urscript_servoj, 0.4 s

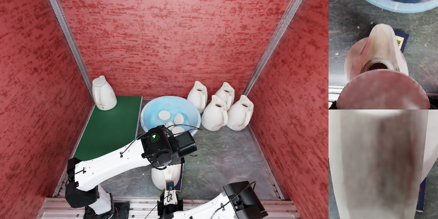R joints 104 111 76 -71 54 108, 60 24 112, 83 4 -56, 6 -100 1, 23. L joints -71 91 105 -90 -18 -77, 146 33 274, 37 -10 -92, 11 -98 15, 77. Camera -125 66 867, 67 -3 -74, -2 -100 3
servoj([1.8128, 1.9383, 1.3336, -1.2362, 0.9399, 1.8924]) # right
rq_move(189) # right
servoj([-1.2350, 1.5898, 1.8315, -1.5714, -0.3200, -1.3438]) # left
rq_move(38) # left

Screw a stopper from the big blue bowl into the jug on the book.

rq_move(255) # right
servoj([-1.1961, 1.6851, 1.8159, -1.5729, -0.3180, -1.3277]) # left
rq_move(152) # left
